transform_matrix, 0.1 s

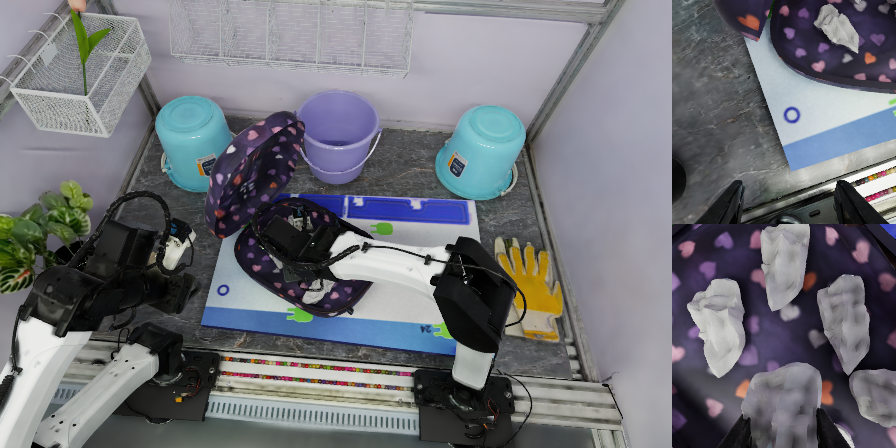R 227 44 95, 46 15 -88, 27 -96 -2, 38. L 122 260 182, 47 -17 -86, -34 -94 0, 57. Camera -154 -32 865, 53 2 -85, 7 -100 2
right matrix: 0.845 0.275 0.459 0.227 0.233 -0.961 0.147 0.044 0.482 -0.018 -0.876 0.095; gripper: 0.038
left matrix: 0.813 -0.342 0.472 0.122 -0.294 -0.940 -0.173 0.260 0.503 0.002 -0.864 0.182; gripper: 0.057

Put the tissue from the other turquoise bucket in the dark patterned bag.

right matrix: 0.832 0.257 0.492 0.232 0.218 -0.966 0.135 0.046 0.510 -0.005 -0.860 0.075; gripper: 0.034
left matrix: 0.812 -0.342 0.473 0.122 -0.294 -0.940 -0.173 0.260 0.503 0.002 -0.864 0.182; gripper: 0.058
